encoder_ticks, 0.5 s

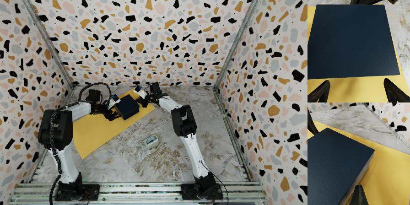R joints 23 148 121 -13 -41 -27, 549 49 65, 27 83 -49, 95 -33 -2, 0. L joints -5 113 74 -19 32 40, 453 176 65, 39 -57 -72, -81 -59 3, 85. Camera -145 -44 875, 64 -3 -77, -1 -100 2
2308,3734,3422,1905,1582,1735,0,1995,3334,2885,1828,2414,2499,85

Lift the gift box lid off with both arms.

2308,3734,3422,1905,1582,1735,0,1996,3334,2898,1824,2401,2496,84
